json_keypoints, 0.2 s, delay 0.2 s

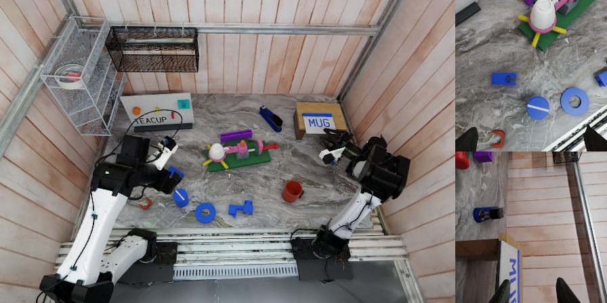R 406 -372 147, 73 68 -4, 8 -3 100, 44. L 201 219 234, 47 -33 -82, -57 -82 0, 94. Camera -180 50 950, 54 -3 -84, -3 -100 2
{"right": {"points": [318.5, -453.8, 151.2, 403.4, -370.8, 114.9, 408.7, -373.0, 178.4]}, "left": {"points": [144.4, 258.1, 332.3, 167.9, 172.1, 233.9, 233.3, 265.2, 233.9]}}

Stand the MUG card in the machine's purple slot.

{"right": {"points": [333.5, -466.6, 105.6, 411.9, -376.0, 72.4, 413.0, -376.4, 137.2]}, "left": {"points": [144.2, 258.0, 332.5, 167.9, 172.0, 234.0, 233.2, 265.3, 234.1]}}
